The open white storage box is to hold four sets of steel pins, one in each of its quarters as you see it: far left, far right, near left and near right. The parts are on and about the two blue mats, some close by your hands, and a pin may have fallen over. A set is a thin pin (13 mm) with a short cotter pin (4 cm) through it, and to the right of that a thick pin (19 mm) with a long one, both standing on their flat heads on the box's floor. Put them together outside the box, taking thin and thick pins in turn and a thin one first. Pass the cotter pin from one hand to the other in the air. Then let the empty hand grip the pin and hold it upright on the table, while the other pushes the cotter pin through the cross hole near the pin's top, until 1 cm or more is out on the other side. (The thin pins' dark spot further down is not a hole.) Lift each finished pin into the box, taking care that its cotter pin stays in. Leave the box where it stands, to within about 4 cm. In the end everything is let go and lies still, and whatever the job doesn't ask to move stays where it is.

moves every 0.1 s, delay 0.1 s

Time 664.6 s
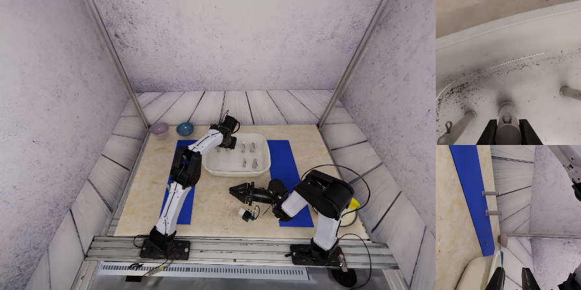C549 R509681344402504521497400502014 L510698423513588547596501472019

L499497499
L499498499
L500498499
L500498499
L500498499
L500498499
L499498499
L499498499
L500502499
L500507499
L500510500
L500510500
L501508501
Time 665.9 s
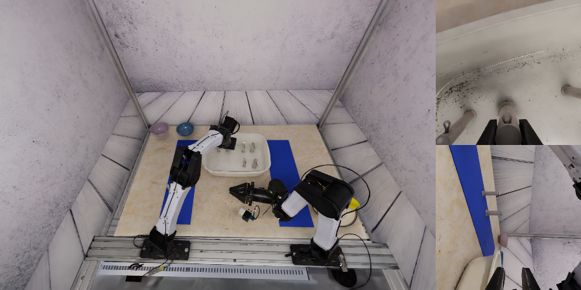C549 R509681344402504521497400502014 L510699422513588546596501472019

L501508501
L501508501
L501507500
L500507500499500500516
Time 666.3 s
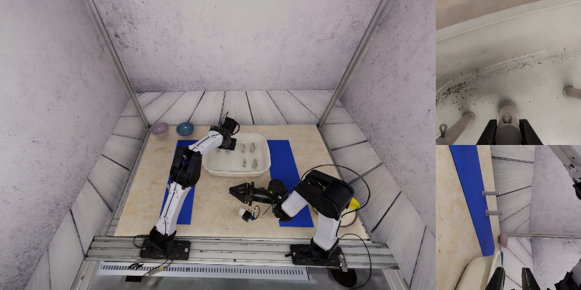C549 R509681344402504521497400502014 L510700423513587547596501472019

L500507500499500501516
L500506499499500501513
L498509497
L498511496497500502500
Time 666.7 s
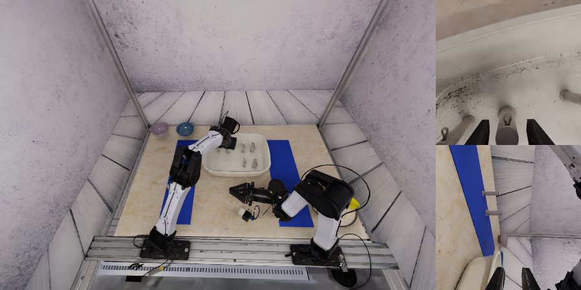C549 R509681344402504521497400502014 L510698424514586549596500472034

L497512496497500502500
L497503496497500502500
L498495496497500502500
L498480496497500502500
L499466498
L486472494496493500500
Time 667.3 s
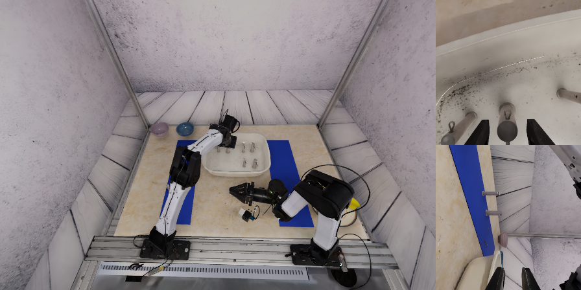C549 R509681344402504521496400502014 L510694424514586549596500472034

L473487488492485499500
L461502481488479499500
L455503481487475498500
L451500483488473497495
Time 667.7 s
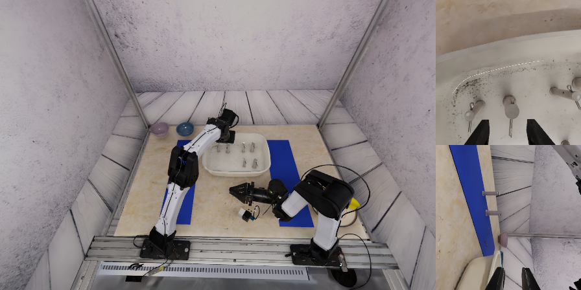C549 R509681344402504521496400502014 L506686422511587547598497483034

L453497484489472496495
L455497482489473496494
L457499481489473496500
L457502480489473496500
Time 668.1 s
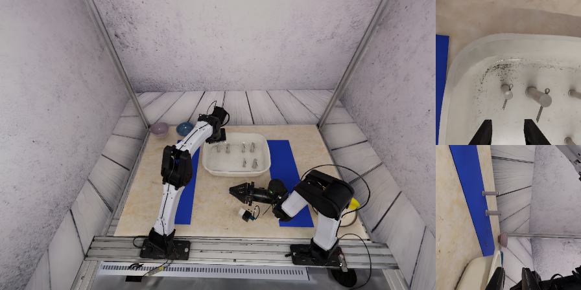C549 R509681344402504521497400502014 L493683419505590542599491509028

L457504479489473496500
L457505479489472496500
L458506479488472496500
L461508479488473496495
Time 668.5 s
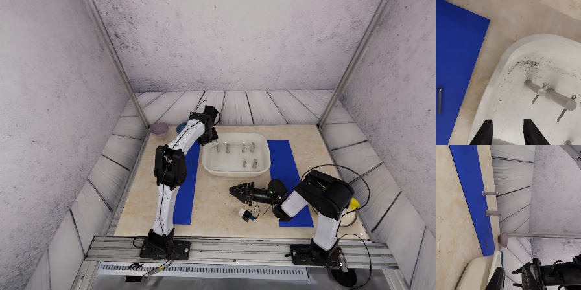C549 R509681344402504521497400502014 L481682416499593536593487535027

L462512477488473496495
L464516475488473495500
L466518475488473495500
L468520477488473494500
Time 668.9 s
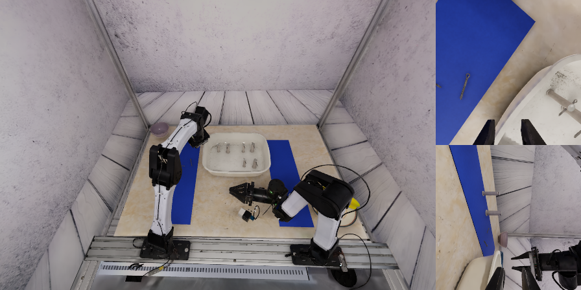C549 R509681344402504521497400502014 L471684413495596529582488556023

L470522477489474494500
L472525476488474493500
L474526477489474493500
L476526480490473493500
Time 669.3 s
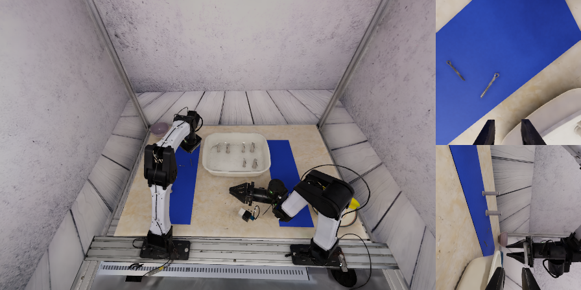C549 R509681344402504521497400502014 L461690408493598519564490576023

L477528480490473493500
L479527481490474493500
L482526483491477494500
L486524484491481495500
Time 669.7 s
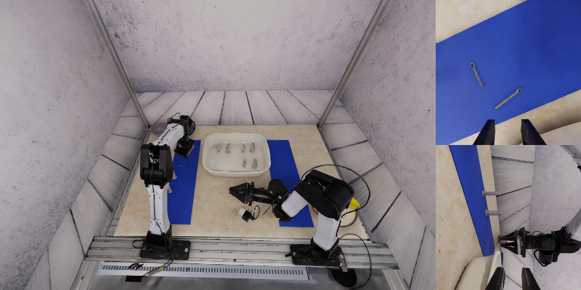C549 R509681344402504521497400502014 L452697404495599511539492592023

L492521486492487496500
L495520486492489496500
L495522486492490496500
L494522485491490497500
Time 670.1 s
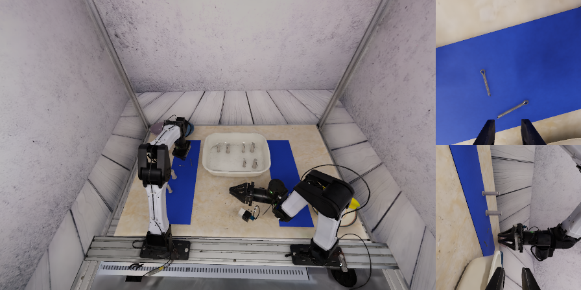C549 R509681344402504521497400502014 L449699403497599509527492596023

L493522485491491497500
L493522485491492497500
L494524484490492497500
L494524484490492497500
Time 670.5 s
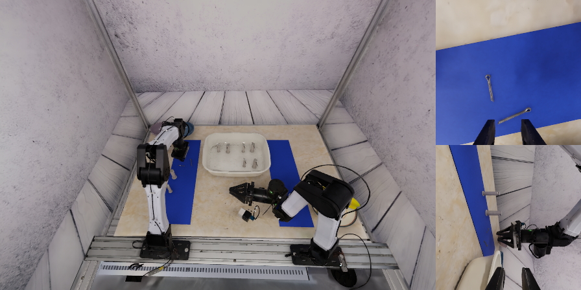C549 R509681344402504521497400502014 L447701403498600508519492598023

L496523485490493497500
L498523484490495498500
L499522484490497498500
L499522484490498498500
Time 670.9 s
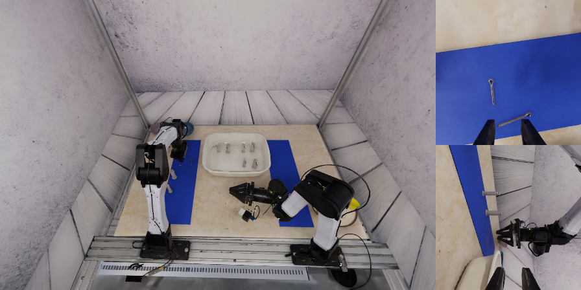C549 R509681344402504521497400502014 L445701403498600508515492599023

L499521485490498498500
L499521485490498498500
L499519486491499499500
L500512488493499499500
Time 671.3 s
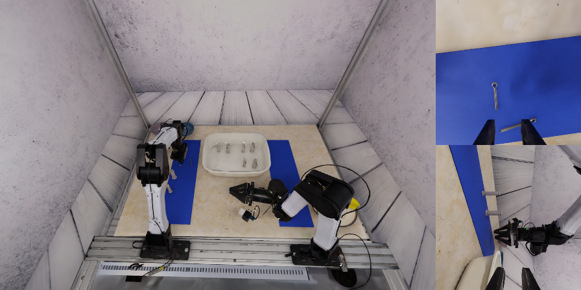C549 R509681344402504521497400502014 L445705401499600504513496599023

L501504493496500500500
L500499497
hold
hold
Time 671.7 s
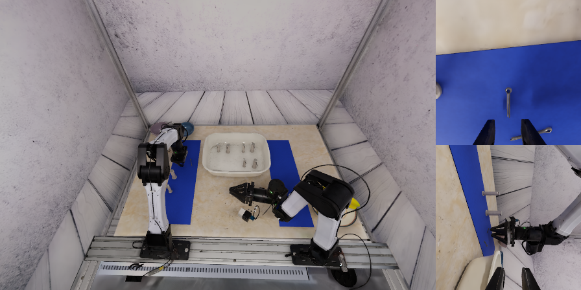C549 R509681344402504521497400502014 L445707399500600499513501599023

L500498501
L500498502
L500499502
L500499502
L500498502
L500499502
L500498502
L500503502
L500507503
L500511503
L500513502
L500515500
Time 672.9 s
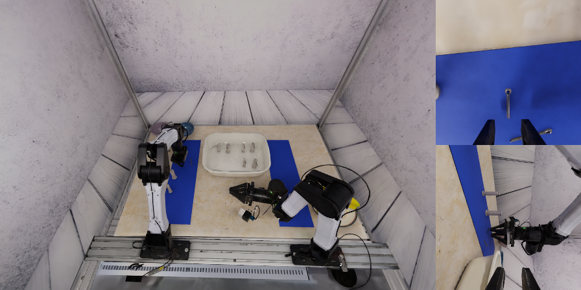C549 R509681344402504521497400502014 L445708399500600499513501599023

L499515499
L500514498
L500513498
L500512498
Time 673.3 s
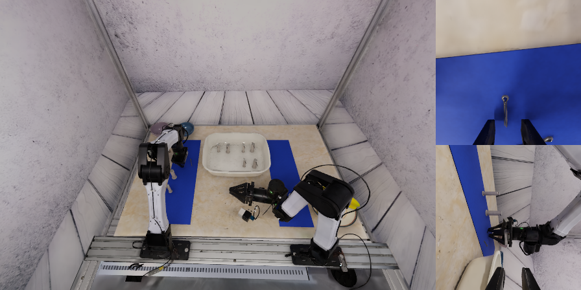C549 R509681344402504521497400502014 L445710400500600500513500599023

L500511498
L499509498500501500495
L500508497500501500495
L500507497500500500495
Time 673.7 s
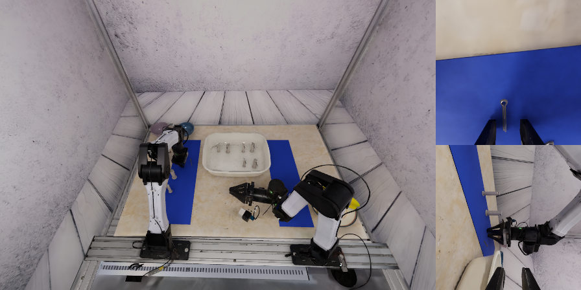C549 R509681344402504521497400502014 L445711400500600500513500599020

L500506498500500500495
L500505498500500500495
L500505498500501500495
L500505498500501500495
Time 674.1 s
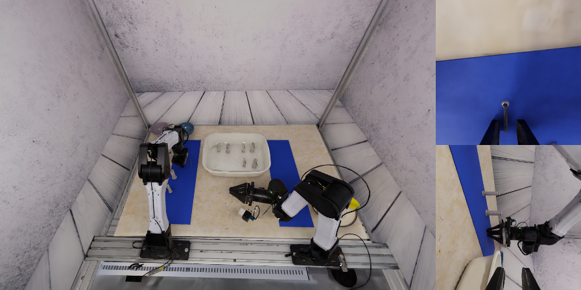C549 R509681344402504521497400502014 L445712399500600500513500599014

L500505498500500500495
L500505498500500500495
L500505498500500500495
L500505498500500500495
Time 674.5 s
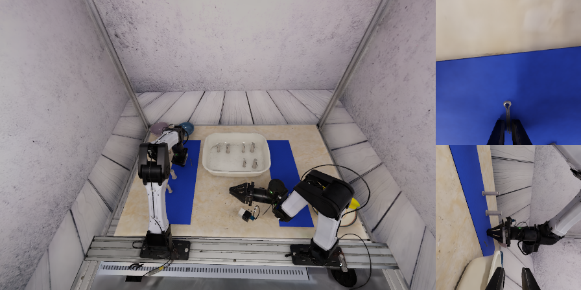C549 R509681344402504521497400502014 L445712399500600500513500599004

L500505499
L500505499
L500505499
L500505499499500500508
L500497499
L500490499
L500478499
L500465499
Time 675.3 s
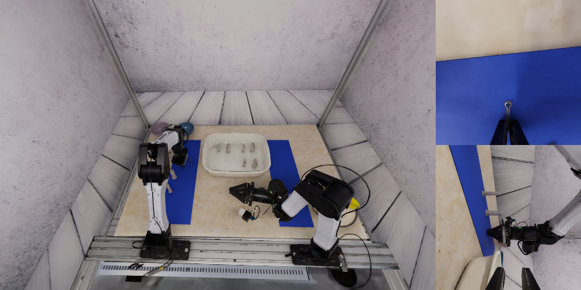C549 R509681344402504521497400502014 L445712399500600500513500599002

L500468500
L500475499
L500483497
L500483498
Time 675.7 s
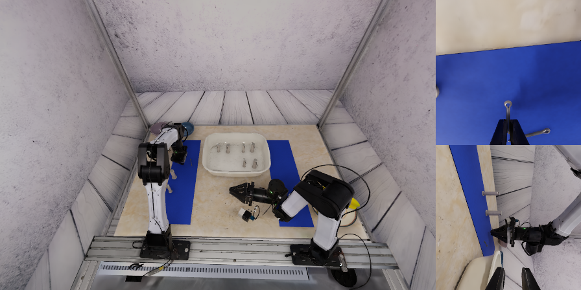C549 R509681344402504521497400502014 L445707399500600499513501599002

L500483501
L500484502
L500485503
L500487502
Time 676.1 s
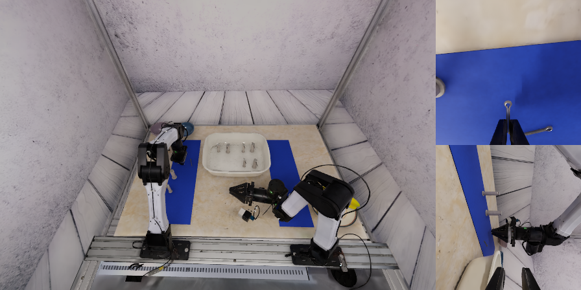C549 R509681344402504521497400502014 L445706399500600498513502599002

L500490501
L500495501
hold
hold
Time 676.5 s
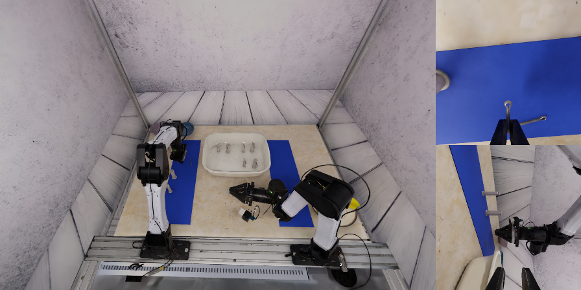C549 R509681344402504521497400502014 L445703399500600500513500599002

L500502501
L500502500
L500502501
L500502500
hold
L500502500
L500502500
hold
L503501496500509500500
L506500492500517500500
L508499487500524500500
L509495485500527499500
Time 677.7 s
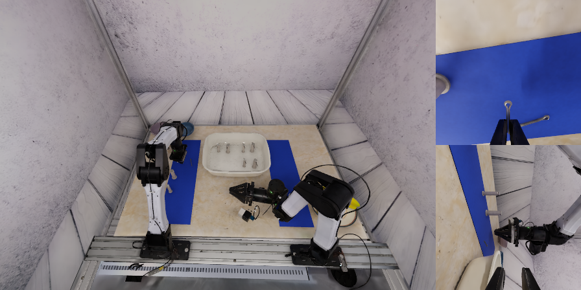C549 R509681344402504521497400502014 L445703398500600499521501598002

L512491486501530499500
L512491487502530499500
L513492486501531499500
L512494485501531499500
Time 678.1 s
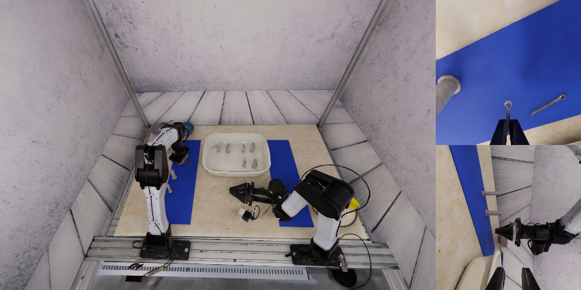C549 R509681344402504521497400502014 L448701394500600499546501589002

L512494486501531499500
L512494485500531498500
L512493486501531498500
L513493485500531498500
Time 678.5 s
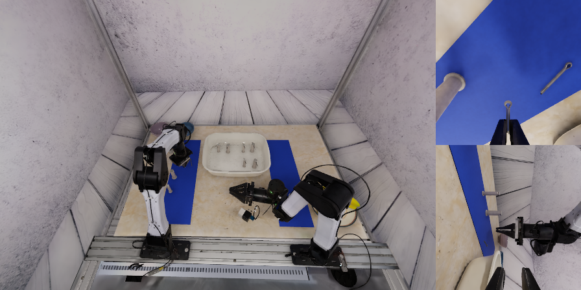C549 R509681344402504521497400502014 L451699389500600499570500571002

L513494483500531498500
L514494484500531498500
L513494482500531498500
L513494483500530498500
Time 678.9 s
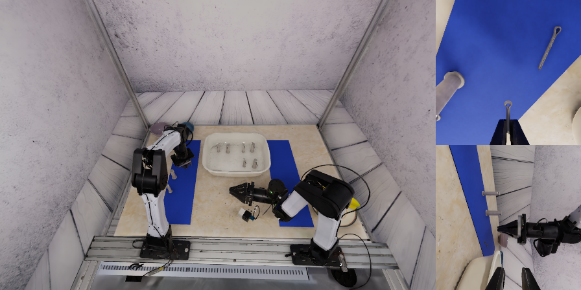C549 R509681344402504521497400502014 L454697385500600500588500548002

L513494483500530498500
L513494483500531498500
L513495482499531498500
L513495482499531498500
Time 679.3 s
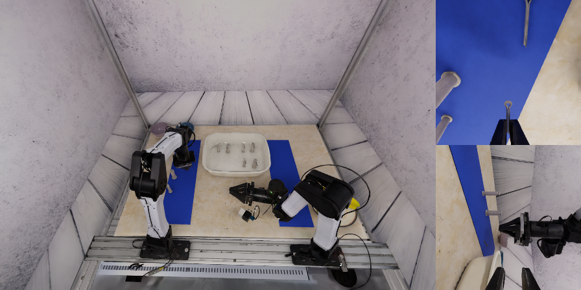C549 R509681344402504521497400502014 L457695381501600500598499521002

L513495482499531498500
L513495481499531498500
L512495481499530498500
L512495481499530498500
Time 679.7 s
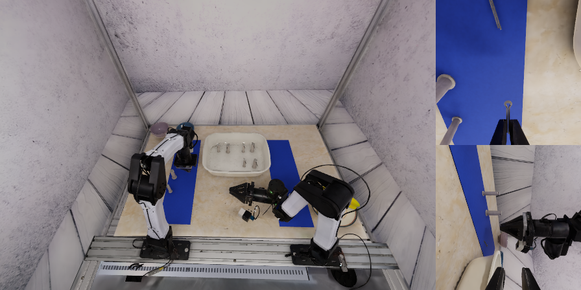C549 R509681344402504521497400502014 L460693377501600500600499491002

L512495481499530498500
L513495480499531498500
L513495480499531498500
L513495480499531497500
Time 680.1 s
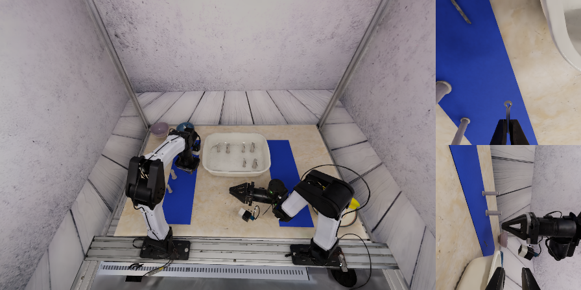C549 R509681344402504521497400502014 L462691373501600500593499463002

L513495481499530497500
L512496481499530497500
L513496480499531497500
L513496480499531498500
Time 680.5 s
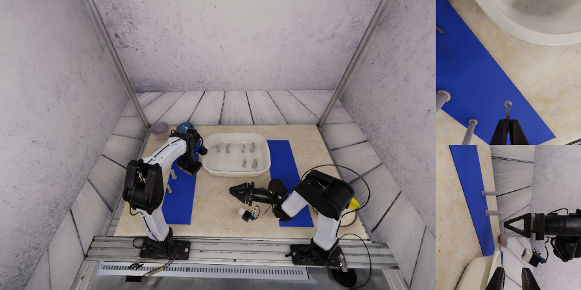C549 R509681344402504521497400502014 L465689369501600500578499438002

L514496480499531497500
L513496480499530497500
L512497480498530497500
L513496480498530498500
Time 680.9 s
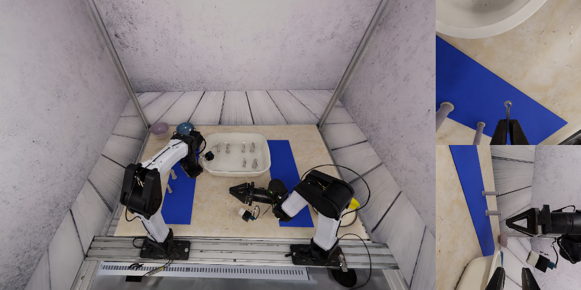C549 R509681344402504521497400502014 L468687364502600501556500417002

L513496480498531498500
L513497479498531497500
L512497479498530497500
L512497479498530497500
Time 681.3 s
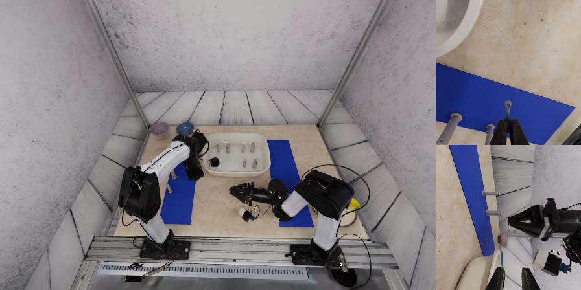C549 R509681344402504521497400502014 L471685361502600501530500405002

L513497479498530497500
L513497478498530497500
R485500503 L512497479498528497500
R471501506500500501500 L510498481498525497500
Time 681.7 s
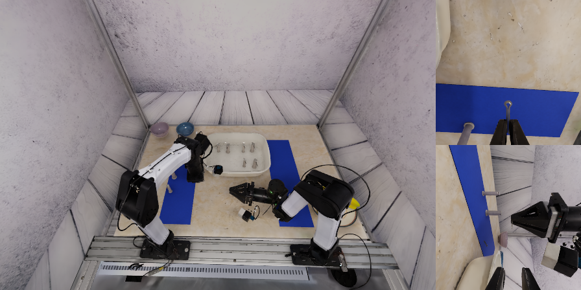C549 R509681344402504521497400501014 L474683356502600501501501400002

R462501510 L509499483498521498500
R470506509 L507501486497515498500
R477509509497502499500 L506502488497510498500
R480509509497503499500 L504503491497505498500
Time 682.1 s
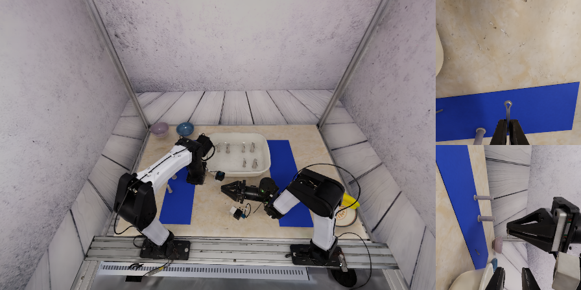C549 R500679345402501519499400499014 L476682354502600502482502402002

R478509508497502499500 L503503491497503498500
R480508507497502499500 L503503491497502498500
R484508506498502499500 L503503492497501498500
R486509506497502498500 L504502493497501498500
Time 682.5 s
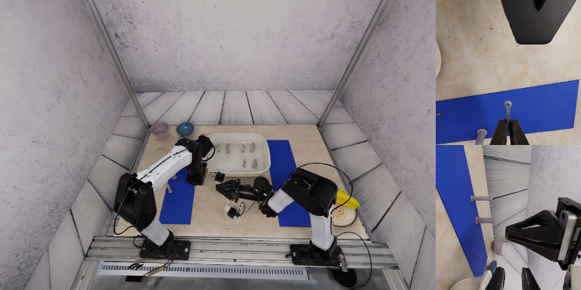C549 R494679347402500520500400499014 L476682353502600501479501402002

R487509505497501498500 L503501496
R487508505498501498500 L502500497
R488508505
R488509503
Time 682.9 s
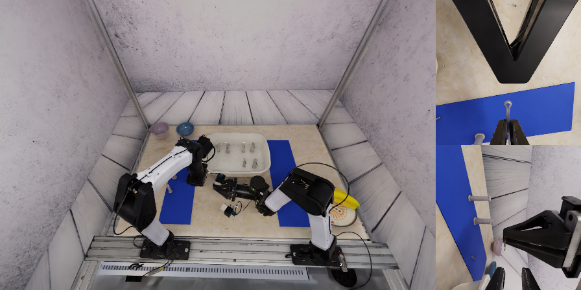C549 R491679348402500521500400499014 L477682352504600499478500402002

R491509502
R493509502
R495509502
R496508503
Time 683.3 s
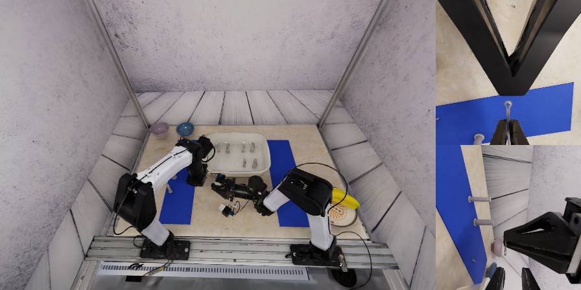C549 R490679348402500521499400499014 L477682352504600498478499402002

R496508502
R496507502
R496507501
R498504501
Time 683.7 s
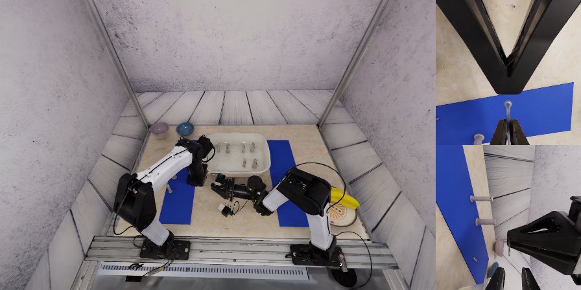C549 R489681349402502521498400500014 L477682352504600498478499402002

hold
hold
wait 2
R495500501
R491500502
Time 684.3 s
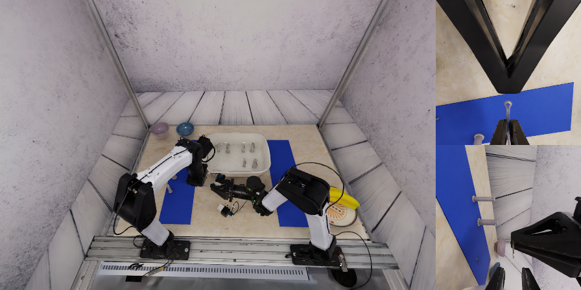C549 R488681349402502521498400500014 L477682352504600498478499402002

R489500502
R490502501
R492502501
R492503501
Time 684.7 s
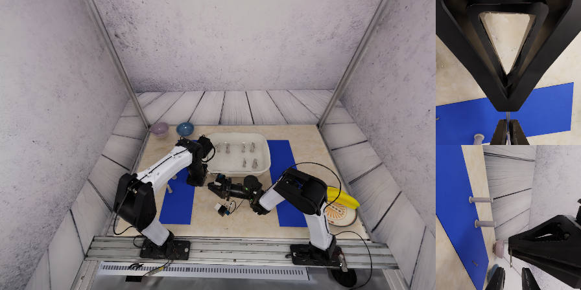C549 R485681350402502521498400500014 L477682352504600498478499402002

R492502501
R493502501
R494502501
R497502500
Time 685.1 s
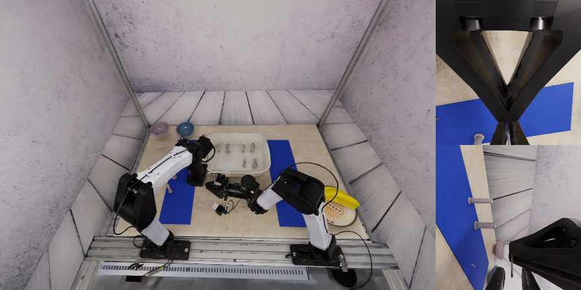C549 R483681350402502521498400500014 L477682352504600498478499402002

R498502499
hold
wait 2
R500501499499500500495
R500500499499500500495
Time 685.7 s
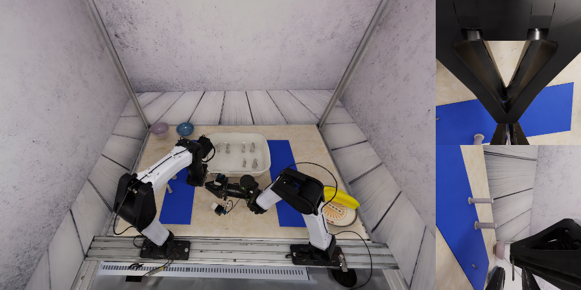C549 R482682350402502522498400500013 L477682352504600498478499402002

R500500499499500500495
R500500499500500500495
R500500500500500501495
hold
